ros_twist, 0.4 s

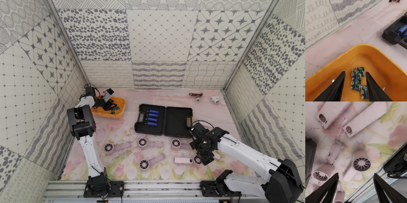R 149 -203 90, 3 2 -100, -89 -45 -3, 77. L 538 341 63, 48 -59 -65, -77 -64 2, 49. Camera -120 62 886, 64 -1 -77, -1 -100 1

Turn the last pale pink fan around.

right_twist: {linear: {x: -0.006, y: -0.005, z: -0.006}, angular: {x: 0.01, y: 0.02, z: -0.07}}
right_gripper: {position: 0.078}
left_twist: {linear: {x: 0.000, y: 0.000, z: 0.000}, angular: {x: 0.00, y: 0.00, z: 0.00}}
left_gripper: {position: 0.050}
